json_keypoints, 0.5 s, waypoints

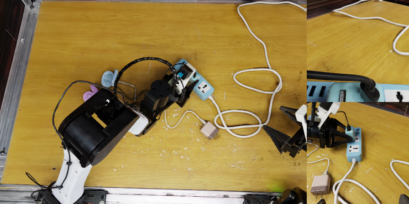R 228 -257 159, 67 66 -34, 70 -71 -1, 73. L 392 -48 50, 68 -68 -25, -71 -71 0, 40. Camera 49 59 793, 33 2 -95, 3 -100 -1
{"right": {"points": [147.8, -336.3, 199.4, 195.6, -223.9, 159.0, 260.7, -290.3, 158.1]}, "left": {"points": [309.9, 33.8, 80.7, 370.7, -69.6, 50.2, 413.4, -26.8, 50.1]}}

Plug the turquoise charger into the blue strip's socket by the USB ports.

{"right": {"points": [147.9, -336.0, 200.2, 195.4, -223.8, 159.1, 260.5, -289.6, 158.9]}, "left": {"points": [306.2, 36.3, 87.3, 368.2, -61.8, 48.0, 403.6, -26.9, 48.3]}}
